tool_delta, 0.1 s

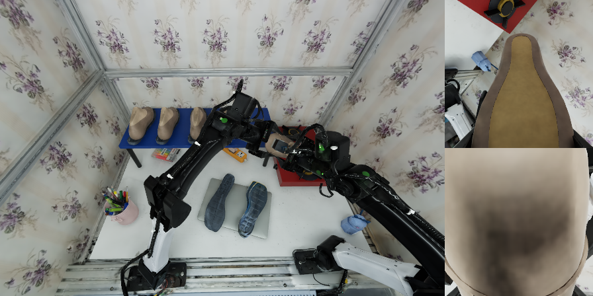R 221 477 404, -38 45 81, 41 -70 59, 77. L 185 455 403, 87 50 4, 34 -64 69, 75. Camera 789, 1 76 65, 100 -1 0

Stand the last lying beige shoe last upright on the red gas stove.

R499500501500499501459 L498500500499499500519
